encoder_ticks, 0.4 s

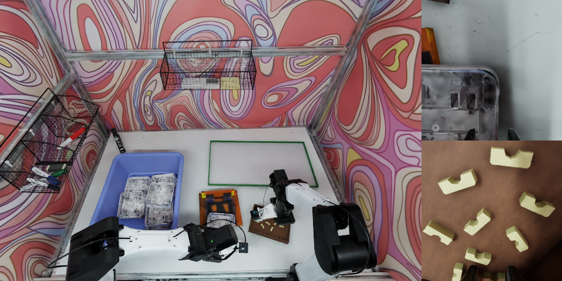R joints 5 90 46 -47 5 -90, 235 -298 18, 0 -9 -100, 100 8 -1, 23. L joints -74 102 60 -25 -14 27, 145 -57 39, 33 -28 -90, -93 8 -37, 26. Camera -100 -44 873, 66 1 -75, -1 -100 -3
2107,3068,2568,1518,2104,1024,23,1201,3213,2731,1763,1887,2356,26

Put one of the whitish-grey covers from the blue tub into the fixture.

2107,3068,2568,1518,2104,1024,24,1211,3249,2734,1766,1893,2381,0
